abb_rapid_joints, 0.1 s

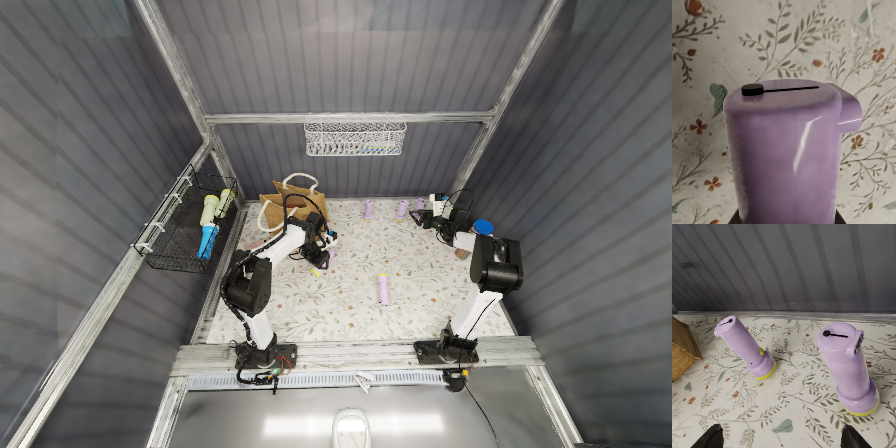R joints -14 110 63 25 -48 8, 508 -293 154, 77 59 -26, 46 -79 -41, 57. L joints -25 103 78 -59 17 17, 299 116 92, -4 -30 -95, -67 -70 25, 34. Camera -133 62 875, 63 0 -77, -2 -100 -1
T_ROB_R: MoveAbsJ [-13.8,110.0,62.6,24.7,-48.0,7.6], vmax, fine, tool0;
T_ROB_R: g_MoveTo 56.6;
T_ROB_L: MoveAbsJ [-24.8,102.9,78.0,-59.5,16.8,16.9], vmax, fine, tool0;
T_ROB_L: g_MoveTo 34.1;

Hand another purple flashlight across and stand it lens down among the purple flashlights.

T_ROB_R: MoveAbsJ [-8.3,103.0,48.5,43.8,-53.2,31.0], vmax, fine, tool0;
T_ROB_R: g_MoveTo 56.8;
T_ROB_L: MoveAbsJ [-27.2,111.5,91.7,-56.1,30.6,20.0], vmax, fine, tool0;
T_ROB_L: g_MoveTo 19.2;
